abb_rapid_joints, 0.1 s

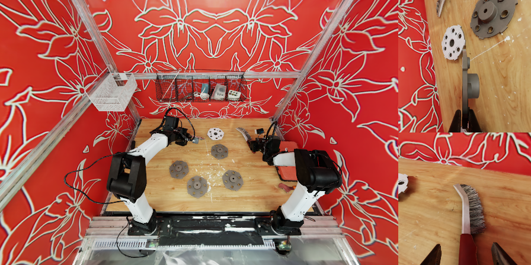R joints -4 109 45 34 -15 -10, 473 -297 74, 86 19 -46, 23 -97 3, 57. L joints -14 103 75 -21 23 92, 442 127 154, 50 -53 -69, -71 21 -67, 6. Camera -60 64 791, 64 1 -76, 0 -100 -1
T_ROB_R: MoveAbsJ [-3.9,108.7,44.7,34.0,-14.7,-10.0], vmax, fine, tool0;
T_ROB_R: g_MoveTo 56.9;
T_ROB_L: MoveAbsJ [-14.2,102.8,74.7,-20.7,23.2,92.3], vmax, fine, tool0;
T_ROB_L: g_MoveTo 5.7;

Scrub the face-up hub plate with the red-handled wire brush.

T_ROB_R: MoveAbsJ [-4.6,109.5,45.8,29.8,-14.6,-9.2], vmax, fine, tool0;
T_ROB_R: g_MoveTo 55.7;
T_ROB_L: MoveAbsJ [-15.1,100.9,64.9,-3.5,17.6,99.2], vmax, fine, tool0;
T_ROB_L: g_MoveTo 0.0;
